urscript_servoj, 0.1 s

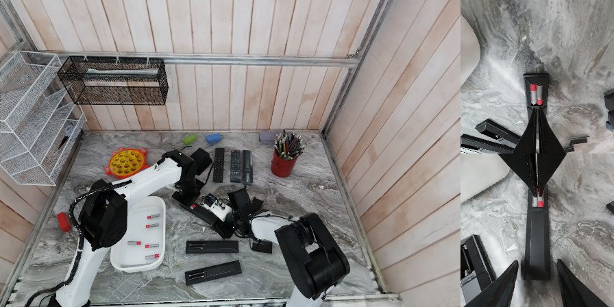R joints 29 99 44 1 -19 -25, 314 -70 23, 33 56 -76, 86 -51 0, 59. L joints -37 133 114 -69 0 -95, 372 27 45, 4 -2 -100, 85 -52 5, 4. Camera -86 -97 879, 64 -1 -77, 2 -100 3
servoj([0.5009, 1.7356, 0.7668, 0.0240, -0.3335, -0.4346]) # right
rq_move(96) # right
servoj([-0.6436, 2.3256, 1.9962, -1.1969, -0.0019, -1.6660]) # left
rq_move(245) # left

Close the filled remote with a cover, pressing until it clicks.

servoj([0.4951, 1.7242, 0.7682, 0.0103, -0.3317, -0.4392]) # right
rq_move(93) # right
servoj([-0.6435, 2.3036, 1.9961, -1.2035, -0.0015, -1.6657]) # left
rq_move(246) # left
